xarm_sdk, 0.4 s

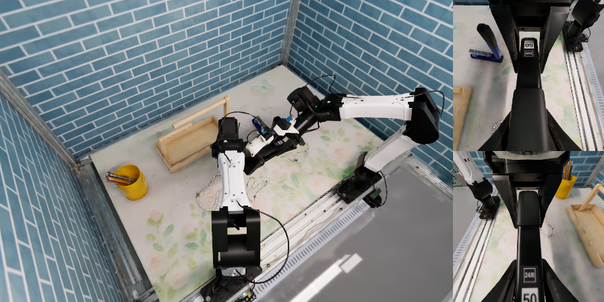R 232 -39 192, 1 86 -51, 100 -1 0, 35. L 232 38 194, -1 -68 -73, -100 0 2, 37. Camera -116 403 934, 48 -33 -81, -57 -82 0
right.set_servo_cartesian([231.7, -39.5, 191.7, -179.7, -59.6, 89.1])
right.set_gripper_position(322)
left.set_servo_cartesian([232.4, 37.9, 193.7, 178.3, -43.0, -88.6])
left.set_gripper_position(337)

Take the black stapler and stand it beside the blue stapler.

right.set_servo_cartesian([233.0, -37.4, 190.7, -178.5, -59.8, 87.9])
right.set_gripper_position(0)
left.set_servo_cartesian([233.3, 37.6, 194.4, 178.4, -43.1, -88.7])
left.set_gripper_position(0)
